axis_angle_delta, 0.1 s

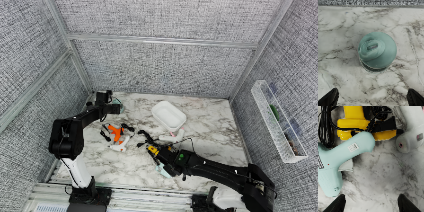R 170 -113 91, 39 -1 -92, 70 -64 31, 65. L 502 307 113, 69 1 -72, 1 -100 -1, 89. Camera -111 -30 879, 65 2 -76, 6 -100 2

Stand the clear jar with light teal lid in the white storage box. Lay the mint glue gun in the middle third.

right position: -2.4 0.8 -0.1; rotation: -0.38 0.85 0.36 8.1; gripper: 6.5
left position: 0.5 -0.3 0.4; rotation: -0.69 -0.46 -0.55 0.7
